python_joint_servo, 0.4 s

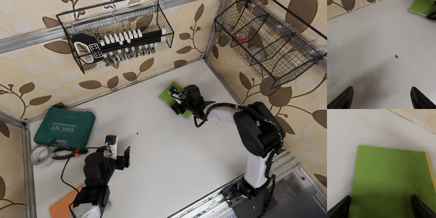R joints 6 120 67 11 -5 -21, 519 -232 22, 71 18 -68, 41 -89 19, 85. L joints -22 91 43 7 9 8, 380 128 93, 65 -43 -63, -55 -83 0, 85. Camera 170 16 766, 40 -19 -90, -43 -90 1
right.servo_j([0.102, 2.100, 1.171, 0.190, -0.096, -0.371])
right.gripper.move(0.085)
left.servo_j([-0.377, 1.584, 0.750, 0.129, 0.157, 0.133])
left.gripper.move(0.085)

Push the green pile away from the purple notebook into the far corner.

right.servo_j([0.180, 1.949, 1.146, 0.032, 0.001, -0.317])
